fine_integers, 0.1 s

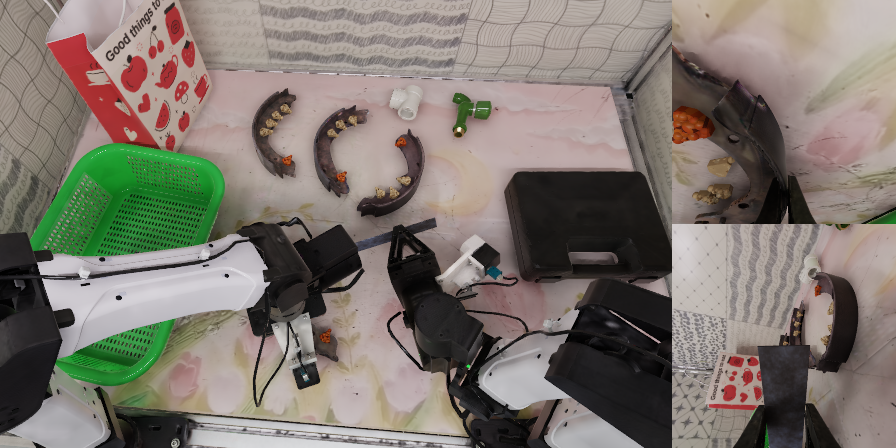R 275 -112 115, 97 20 -16, -10 -28 -95, 26. L 182 66 37, 9 8 -99, -34 94 5, 5. Camera -3 -23 711, 45 2 -89, 1 -100 -2
27479,-11224,11499,-15999,9915,-11702,2617,18204,6574,3733,-5210,29956,1009,456

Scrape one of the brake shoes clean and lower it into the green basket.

27333,-11560,10086,-16721,9984,-11870,0,19104,6102,3226,-5159,29512,537,0
